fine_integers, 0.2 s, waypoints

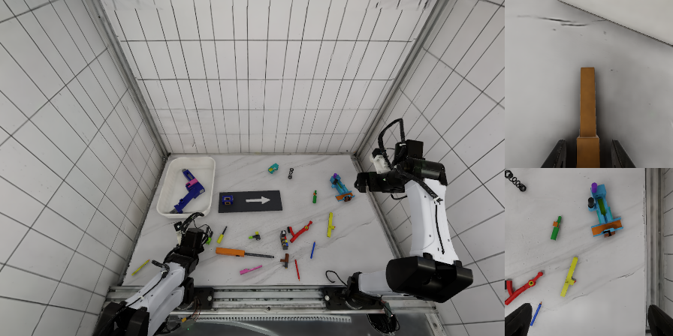R 311 -367 290, 47 1 -88, 0 -100 -1, 93. L 204 335 16, 59 33 -74, 49 -87 0, 32. Camera -120 61 893, 65 0 -76, 0 -100 0
31080,-36701,28970,-30405,71,-7551,9300,20410,33466,1562,-26786,-7081,-10365,3214

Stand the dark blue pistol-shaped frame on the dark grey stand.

31056,-36685,28952,-30403,71,-7539,9300,20217,33459,1757,-26764,-7078,-10303,3230
